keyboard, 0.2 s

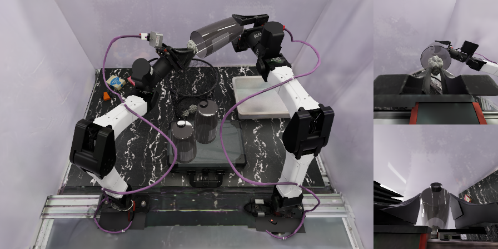R 175 475 716, -30 2 95, 0 100 -2, 76. L 1 477 583, 68 -34 65, 56 -33 -76, 26. Camera 855, -2 86 51, 100 2 0

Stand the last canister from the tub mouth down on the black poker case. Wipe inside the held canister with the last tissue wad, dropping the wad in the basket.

R> f1 w1 x41 L> x26
